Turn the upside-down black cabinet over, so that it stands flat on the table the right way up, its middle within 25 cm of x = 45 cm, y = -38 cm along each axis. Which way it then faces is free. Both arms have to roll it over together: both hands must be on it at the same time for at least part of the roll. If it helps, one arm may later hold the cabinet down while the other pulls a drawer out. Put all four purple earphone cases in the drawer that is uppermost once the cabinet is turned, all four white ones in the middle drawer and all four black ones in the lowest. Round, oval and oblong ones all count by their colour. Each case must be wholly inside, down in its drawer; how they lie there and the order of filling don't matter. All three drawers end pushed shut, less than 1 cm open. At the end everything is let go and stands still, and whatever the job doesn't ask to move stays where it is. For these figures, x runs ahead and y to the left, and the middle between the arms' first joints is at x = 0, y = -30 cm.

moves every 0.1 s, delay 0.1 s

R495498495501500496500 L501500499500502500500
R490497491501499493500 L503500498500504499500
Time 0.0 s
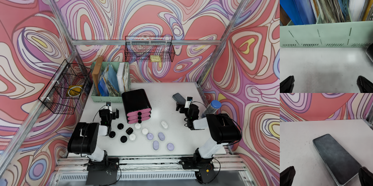C550 R593699390501532595600504498095 L441704377488543590599512507095

R481492484503497487500 L505502496499507499500
R473483482506495483500 L507503495499510498500
R469475480508495480500 L510501495499513498500
R469473479510496478500 L513498495500515497500
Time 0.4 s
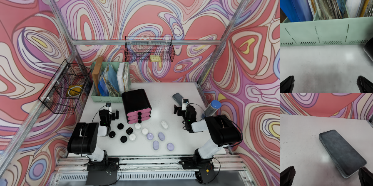C550 R586700385499533594600493504095 L442706376493545589599510502095

R481479485508498482500 L512496497501513498500
R483482484507499481490 L514496497501514497483
R480481483507499480490 L515497496500516497483
R482482485507499484494 L513497497500513498491
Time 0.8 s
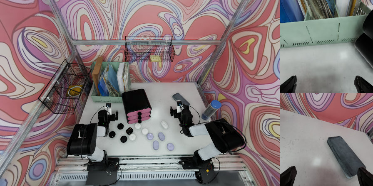C550 R576695380498528596596474509089 L444706375505545589599507491083

R479483483507498483491 L514495497501514498483
R480485482507499481492 L515494498502516497483
R482486484506499484495 L512494499502514497491
R478485483507498483492 L513492501503515497483
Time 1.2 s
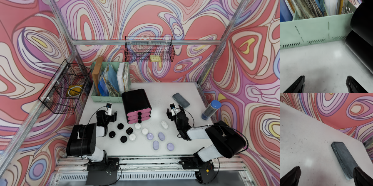C550 R567692375496524597589457514078 L447706374516545588598503480062

R478486483508499481492 L515491502503517497483
R480489485507499485495 L513491503503514498492
R478489485507499484491 L513491504503515498483
R476490486508500483492 L514494502502516497484
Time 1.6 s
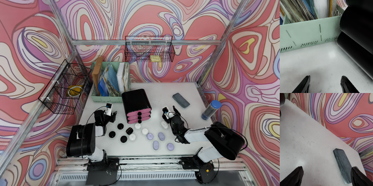C550 R558689369494519598580442516069 L449705373528543586595501469042

R477491488507499485500 L512495502501514497491
R473489488508499485492 L512495500501515497483
R471486488509499485492 L514495499501516497483
R472487489509499488495 L512496499501514497492
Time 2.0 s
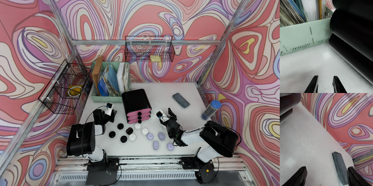C550 R549690365492516598567428517058 L452704373539542582591498458017

R471491487508498486492 L513496499501515497487
R471494486509499485492 L514496498501516496487
R474494488508499487495 L511496499501514497500
R471495486508498486500 L512496498502515497500
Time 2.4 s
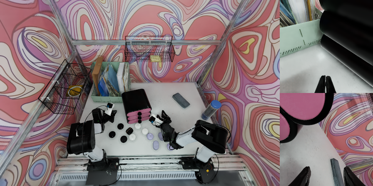C550 R539690360489511599553417516048 L454704372549541577585495448000

R471495486509498485500 L513496497501516496500
R473495487507498488500 L511496498501514497500
R471499486507498486500 L512495497501515496500
R470500485508498485500 L513496496501516496500
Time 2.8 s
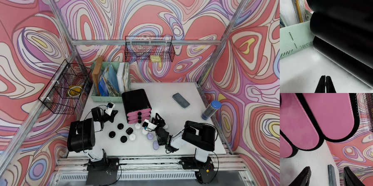C550 R529691355485508599538408513048 L457704372559540571579493439000

R473501487507498487500 L511497496501514496500
R471503485507497485500 L511497496501515496500
R472501486508498486500 L511496495501515495500
R472501486507498487500 L510496496501513496500
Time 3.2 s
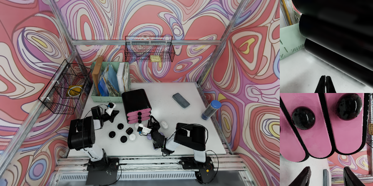C550 R520694351481504598523403509048 L459703371567538563571491430000

R475502487506497488500 L509496495501512496500
R481501489505498489500 L508497495500510496500
R482501491505498491500 L507497496500509496500
R484502491504498492500 L506497497500507497500
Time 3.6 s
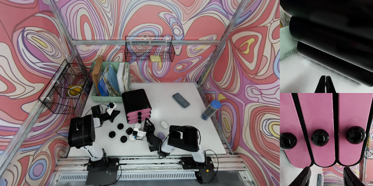C550 R513695347478502597510401504048 L461703370574536557564490424000

R486502492503498493500 L505497497500507497500
R490500495502499496500 L504497498500505497500
R491500495502499497500 L504497499500505497500
R491502495502499496500 L504498499500505497500
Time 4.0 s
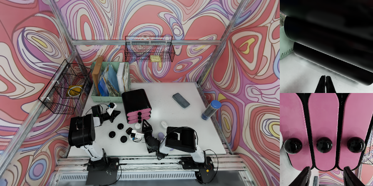C550 R509696346476501597503400502048 L462703369576536555562489422000

R489503494502499495500 L505498499500505497500
R488503493502498495500 L505497499501505497500
R490502494502499497500 L505496498501505498500
R493501496 L504496499501505498500
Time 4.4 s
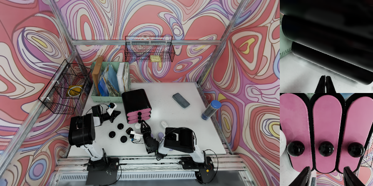C550 R507697345474501597498400500048 L462704369577536553560488421000

R495501497 L504496499500504498500
R496499497 L504496500501504497500
R496500497 L504496500501504497500
R496500497 L503497500501503498500
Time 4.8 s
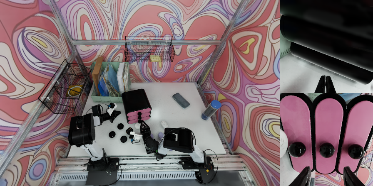C550 R506697345474500597497400499048 L463704369578536552559488420000

R497500498 L502497500
L501498499
hold
hold
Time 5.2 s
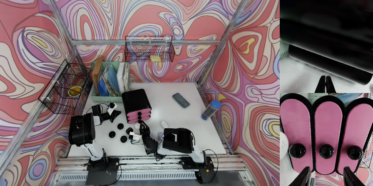C550 R506697344474500597497400499048 L463703369579534551557488419000

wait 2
R498501503
R496501506
R494501510
R493502514
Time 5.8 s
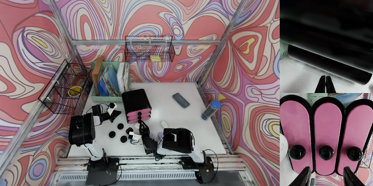C550 R505697344474499597498400499048 L464703369579534550557487419000

R493502517
R493504519500499498500
R495504517
R495505515499498497500
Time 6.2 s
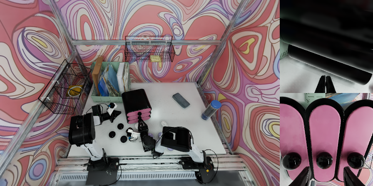C550 R503696348475498597500400498048 L464703369579534550557487419000

R496504513499498497500
R495504513499498498500
R496504513 L505501504502498500500
R497505512 L510503507505497500500
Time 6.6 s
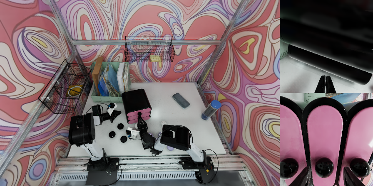C550 R501696352474498597500400498048 L464703369579534550557488419000

R497505511 L514505510507495501500
R497504510 L518510510507494501500
R498504509499499498460 L516510512505493501500
R499504508499499498460 L513507514505493501500
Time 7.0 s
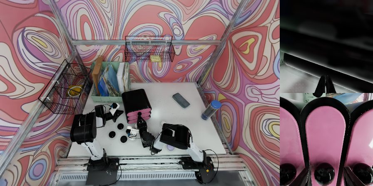C550 R501697354474499597499400498039 L469704371579531553557493418000

R500501507499499499470 L509504513503494500500
R500501506499499499470 L507504510502494500500
R507496507498499504470 L512492507499494503500
R515491509496499509490 L518478506497493506500
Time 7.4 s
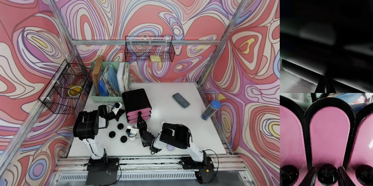C550 R501697355474499597498400499030 L472705374576530557561496421000

R520488509495499515490 L521470506496492508500
R521484509493498520490 L521464507497493508500
R519483509493497525490 L521464509496492509500
R517482507492496528490 L522467509494490510500
